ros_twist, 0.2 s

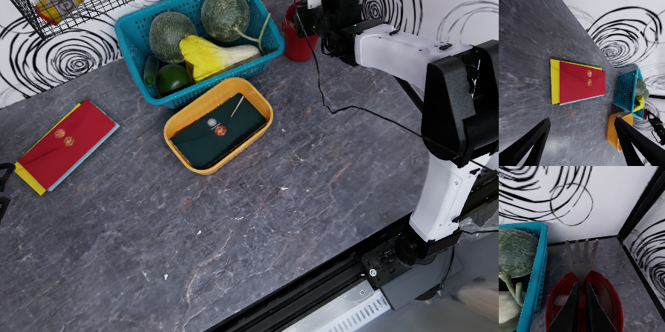R 585 -382 131, 83 -16 -53, -19 -98 -1, 9. L 501 362 124, 60 -41 -68, 28 -69 67, 92. Camera 138 11 743, 26 -14 -96, -48 -88 0

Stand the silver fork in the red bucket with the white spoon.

right_twist: {linear: {x: -0.002, y: 0.001, z: 0.002}, angular: {x: 0.00, y: 0.02, z: 0.00}}
right_gripper: {position: 0.000}
left_twist: {linear: {x: 0.000, y: 0.000, z: 0.000}, angular: {x: 0.00, y: 0.00, z: 0.00}}
left_gripper: {position: 0.093}
